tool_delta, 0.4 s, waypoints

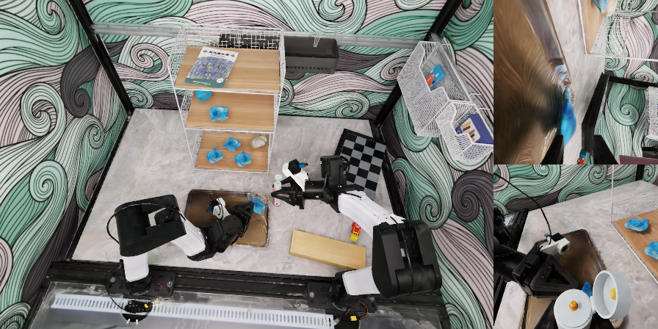R 97 734 397, -93 32 16, 23 21 95, 28. L 18 837 385, 52 35 78, 18 -94 30, 25. Camera 894, 1 83 56, 100 -1 0

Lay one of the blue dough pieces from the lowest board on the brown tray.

R500500500500500500472 L521497485521504525501
